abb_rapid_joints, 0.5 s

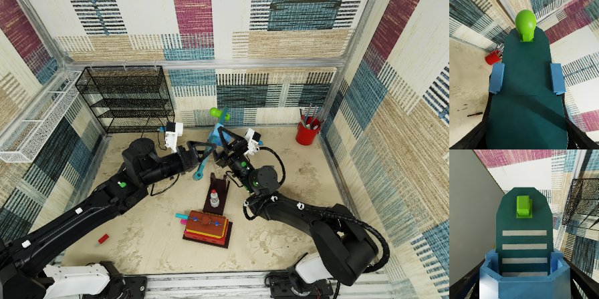R joints 36 82 41 72 -6 91, 331 -48 392, 64 59 50, 39 31 -87, 86. L joints -42 73 65 2 19 -58, 283 -20 380, 48 -87 -10, -39 -31 87, 78. Camera -122 -65 881, 63 0 -77, -3 -100 -2
T_ROB_R: MoveAbsJ [36.3,81.7,40.7,72.0,-6.0,91.2], vmax, fine, tool0;
T_ROB_R: g_MoveTo 85.5;
T_ROB_L: MoveAbsJ [-41.8,72.7,64.8,2.1,19.4,-57.9], vmax, fine, tool0;
T_ROB_L: g_MoveTo 77.8;

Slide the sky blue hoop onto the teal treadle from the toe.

T_ROB_R: MoveAbsJ [36.0,81.8,41.2,71.7,-6.1,91.5], vmax, fine, tool0;
T_ROB_R: g_MoveTo 93.2;
T_ROB_L: MoveAbsJ [-42.4,72.5,64.4,2.4,17.9,-58.2], vmax, fine, tool0;
T_ROB_L: g_MoveTo 36.3;
